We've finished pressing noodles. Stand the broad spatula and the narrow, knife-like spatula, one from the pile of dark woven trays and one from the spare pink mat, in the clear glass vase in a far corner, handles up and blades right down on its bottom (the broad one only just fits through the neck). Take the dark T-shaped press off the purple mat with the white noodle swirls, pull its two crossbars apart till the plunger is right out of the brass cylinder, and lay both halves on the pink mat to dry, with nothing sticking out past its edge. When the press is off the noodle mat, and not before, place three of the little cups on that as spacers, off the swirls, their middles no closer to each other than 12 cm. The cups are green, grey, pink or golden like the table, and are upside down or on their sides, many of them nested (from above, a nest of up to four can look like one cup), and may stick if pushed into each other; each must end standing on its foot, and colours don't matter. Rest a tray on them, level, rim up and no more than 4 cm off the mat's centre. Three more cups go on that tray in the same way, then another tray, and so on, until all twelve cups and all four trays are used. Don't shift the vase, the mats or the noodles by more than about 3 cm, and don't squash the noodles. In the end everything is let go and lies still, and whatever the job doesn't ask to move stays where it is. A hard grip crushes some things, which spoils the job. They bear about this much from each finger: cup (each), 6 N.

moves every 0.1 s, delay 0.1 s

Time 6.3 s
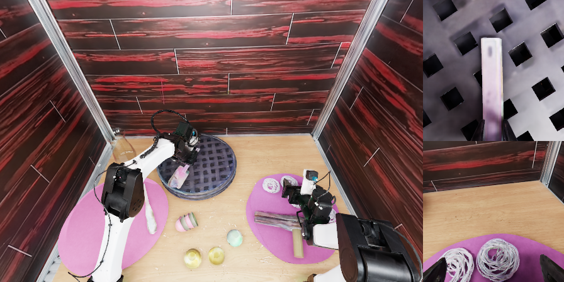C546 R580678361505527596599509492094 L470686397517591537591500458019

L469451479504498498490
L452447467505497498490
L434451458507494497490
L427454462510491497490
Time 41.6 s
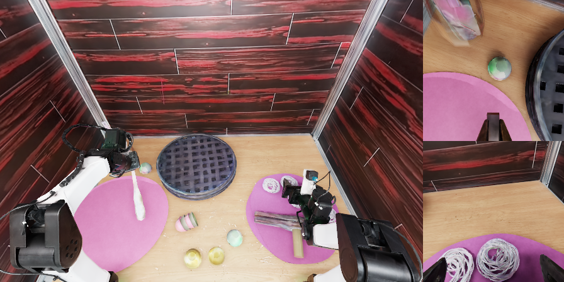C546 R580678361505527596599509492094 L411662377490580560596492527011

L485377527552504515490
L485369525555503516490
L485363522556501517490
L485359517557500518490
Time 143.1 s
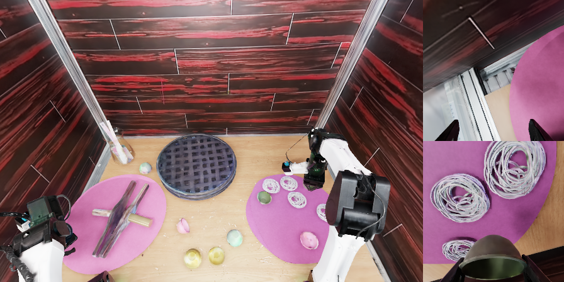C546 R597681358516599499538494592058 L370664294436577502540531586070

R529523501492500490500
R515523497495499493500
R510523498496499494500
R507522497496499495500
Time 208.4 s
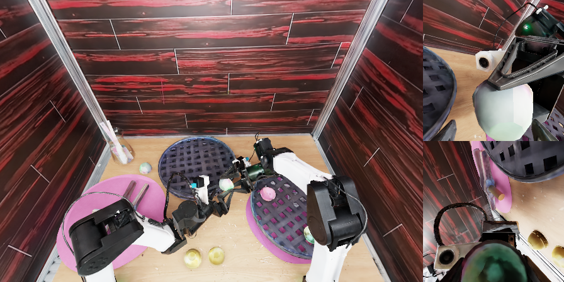C546 R507660350408538490539588472058 L505664345567505574567452444076

R574513519527511479500 L461506471483506542500
R588508514535514473500 L454510469477508553500
R596503509538514468500 L454510473473509556500
R598503510539514464500 L452507476470509557500
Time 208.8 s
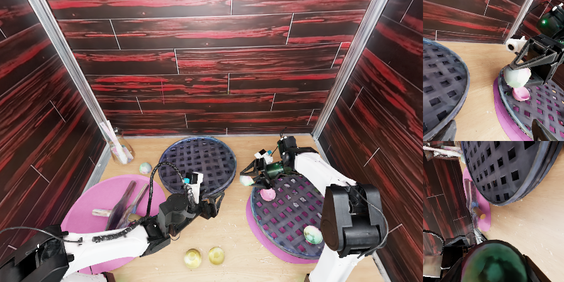C546 R533661354419556518555583488058 L496655340564530571577467445076

R598510514536514460500 L457505479473508548500
R599517514532514457500 L462500481478506538500
R601520515528514454500 L470505482484505527500
R603520516526513453500 L479518482488504518500
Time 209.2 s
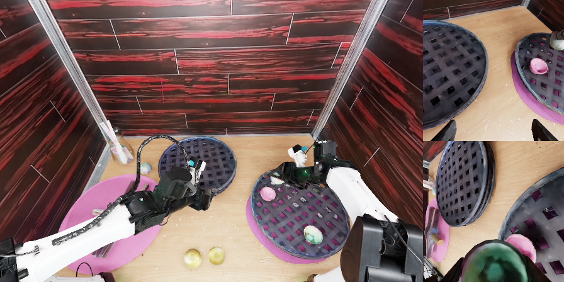C546 R562664356450571550582558500058 L489649338551561561582485445076

R602518516522513452500 L485521486491503513500
R601516515520514453500 L492511493495502507500
R587516513516512459500 L496503498498501504500
R574517511513511466500
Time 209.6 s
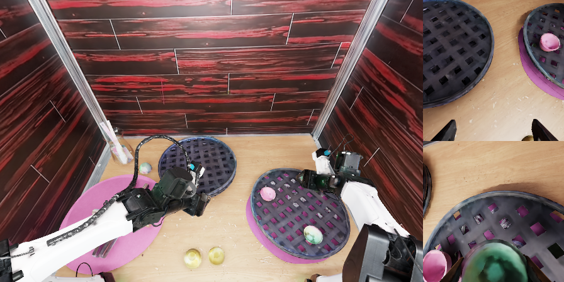C546 R590672357489575566598520493058 L485654335546570554582489444076

R551519510509507476500 L500498501
R534524508506504484500 L501497502
R520527506503503490500 L501499502
R514526503502502494500
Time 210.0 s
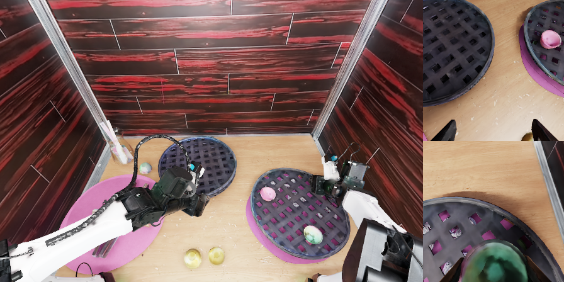C546 R600678358505572570599503490058 L485654335546571554582490444076

R511520502502502495500
R509516502501502496500
R509513501501502497500
R508511500
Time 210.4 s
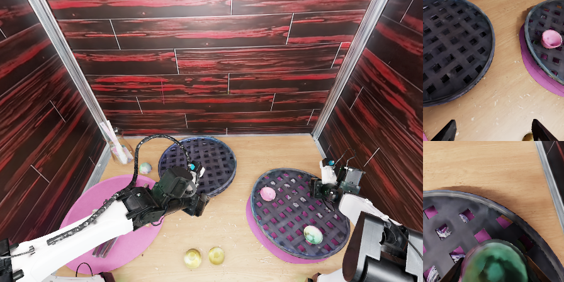C546 R601683359507571570599501489058 L485654335545571554582490444076

R507510499
R507509498
R506509498
R506509498
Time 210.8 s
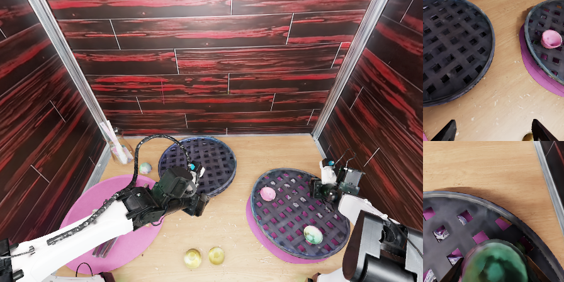C546 R601683359507570571599501489058 L485654335545571554582490444076

R506509498
R506507498
R505504498
R503501499
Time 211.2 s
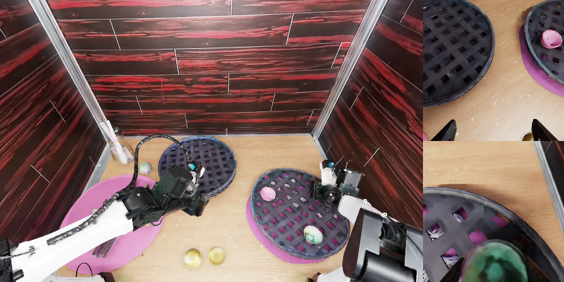C546 R602685358508571570599500488058 L485654335545571554582490444076

R501500500500500500525
R500500500500500500524
R499500500499500500514
hold
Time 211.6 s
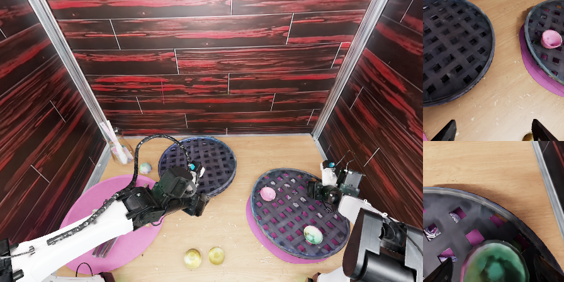C546 R603685358509570570599500488082 L485654335545571554582490444076

hold
hold
hold
R498497498 L495499494501502500500
R498494497498500501500 L491500488501504501500
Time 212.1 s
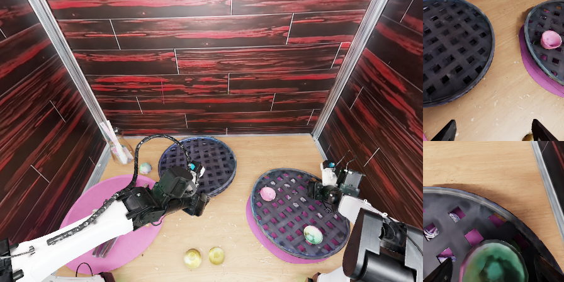C546 R603685358509571570599499487082 L485654335545571554582490444076

R498484495 L477500475501506502500
R498472495499499500500 L465503462501508504500
R491462496498493496460 L457506456500509505500
R482459496497487492460 L455510454500509507500
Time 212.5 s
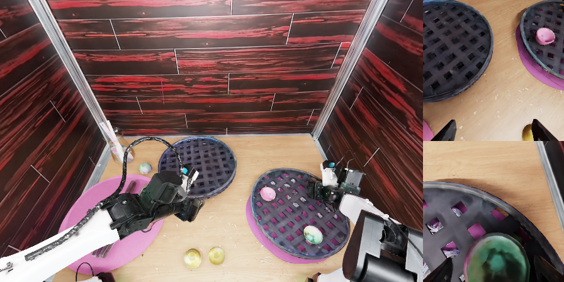C546 R602681357508573568599500489064 L477650328550567555579491439076

R460467494492475487477 L464514464498507507500
R439477492487465484500 L472517471497505507500
R423484491485456480500 L483518482496503507500
R419487489484451478500 L489519488496502506500
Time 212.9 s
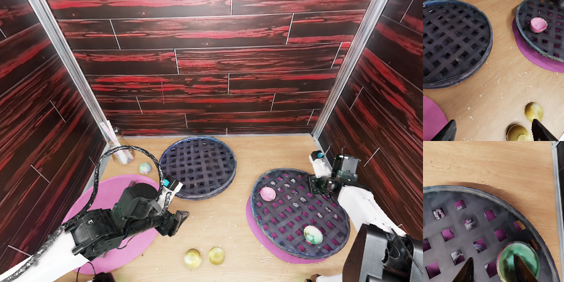C546 R586672358498578563597486520041 L469649320552567554576494435076

R420488488485448477500 L493517492496502505500
R421490488486447476500 L494515493497501504500
R422501488486446476500 L494514493497501504500
R423509487487445475500 L494513493497501504500
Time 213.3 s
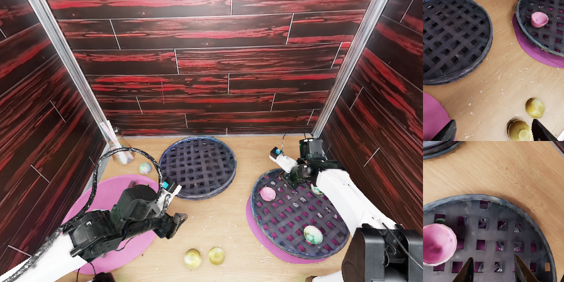C546 R558667360485586549565472570041 L468651319551568553576494435076

R425518487488444475500 L495511494498501504500
R426523487489444476500 L497505496
R427526487490445476500 L499502498
R428527487490445477500
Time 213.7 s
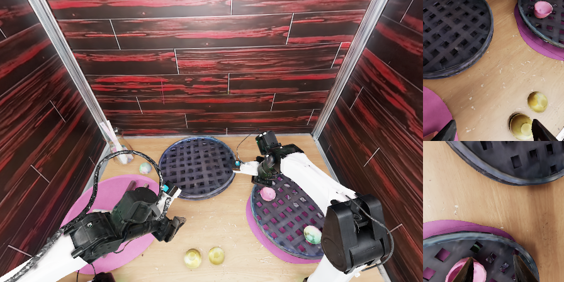C546 R531673360483594529508472596041 L467653318549571551575495435076

R431524488492449479500
R435521489492454481500
R454514490494466486500
R469508491495476489500
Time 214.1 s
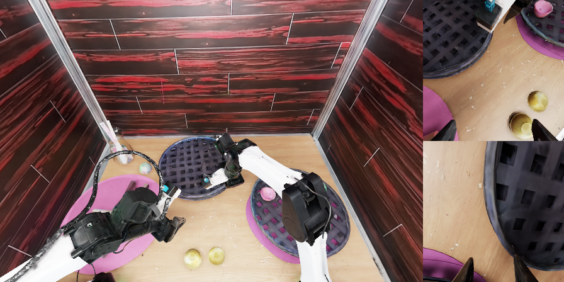C546 R508680361487598518461478590041 L467654318549571551575495434076

R491503489495487492500
R502500491496494494500
R507501491496497496500
R506502491496498497500
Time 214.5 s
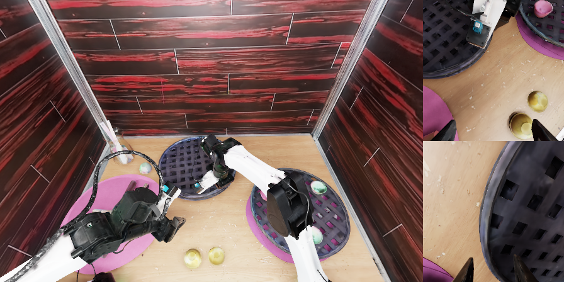C546 R502681361490598515447482583041 L467654318549571551575495434076

R505502492497499497500
R504502492496499497500
R505501494497500498500
R503501496
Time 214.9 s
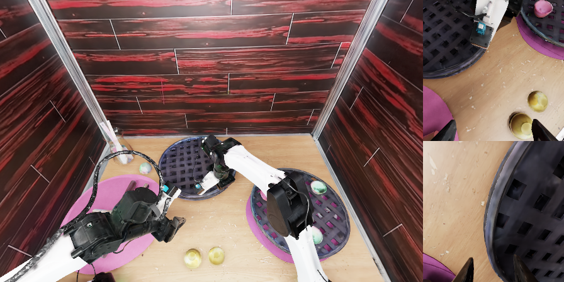C546 R503681360492599513446485583041 L467654318549571551575495434076

R501500498
hold
hold
R498503502500500501492
R497507504501500501492
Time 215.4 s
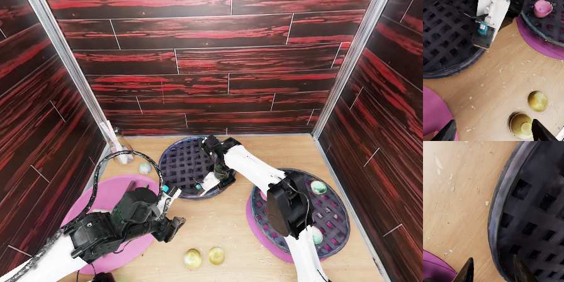C546 R503681359493599512446486583038 L467654318549571551575495434076

R497514504
R497522504
R498528503
R498529502
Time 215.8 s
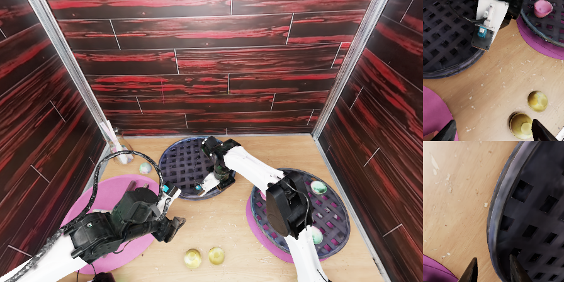C546 R503685360493599512446486583034 L467654318549571551575495434076

R498525502
R498520502
R498515503
R498512502500500501500
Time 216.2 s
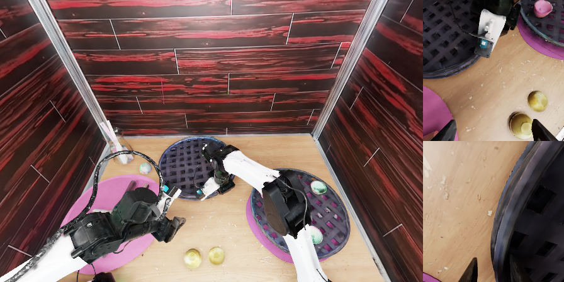C546 R503691359493599512446486583034 L467654318549571551575495434076

R498508502
R498508501
R498508501
R498507501
R498508500
R498507500
R499507500
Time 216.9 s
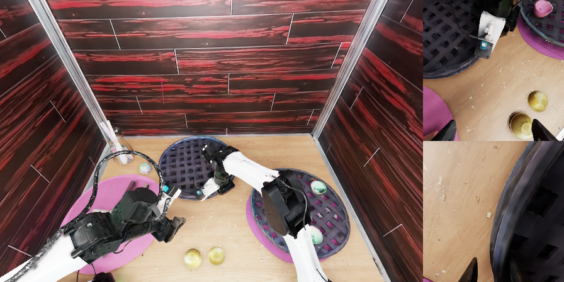C546 R503692360493599512446485583034 L467654318549571551575495434076

R499507500
R500506499
R500505498
R500505498
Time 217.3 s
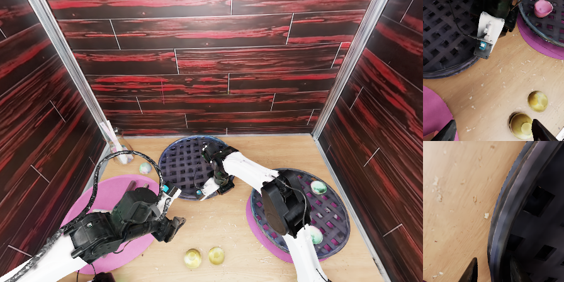C546 R502692360492599513446485583034 L467654318549571551575495434076

R500505498499500500467
R500505498499500500467
R503505494497500498486
R504504493497500498487
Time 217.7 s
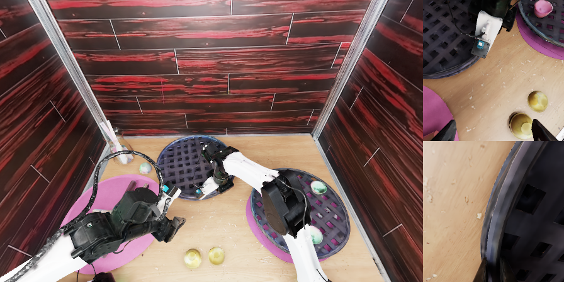C546 R502692362490598515446482582014 L467654318549571551575495434076

R505502493496500497487
R505501493496500497487
R505498493496500497490
R505495493496500497490
R506489492496500497490
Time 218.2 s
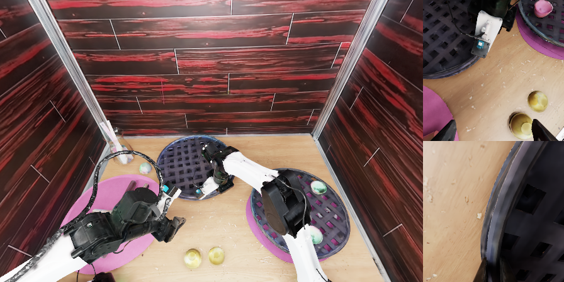C546 R502692362491598515446482583014 L467654318549571551575495434076

R506482492496500497490
R506475492497500498490
R505468494
R503467497
